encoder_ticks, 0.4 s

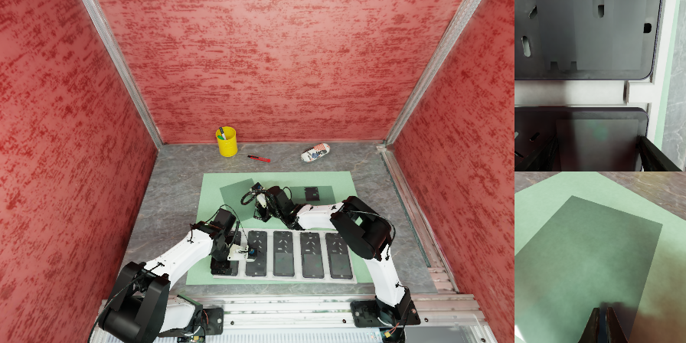R joints 44 126 72 16 -1 1, 404 79 19, 57 54 -62, 69 -72 0, 4. L joints -26 78 39 -47 10 68, 177 188 32, -1 -18 -98, -100 8 0, 76. Camera -86 87 883, 61 -1 -79, -4 -100 -2
2546,3483,2867,2234,2038,2058,4,1757,2936,2495,1516,2158,2824,76

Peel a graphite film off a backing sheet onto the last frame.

2546,3489,2870,2221,2037,2058,4,1757,2883,2494,1516,2158,2824,75
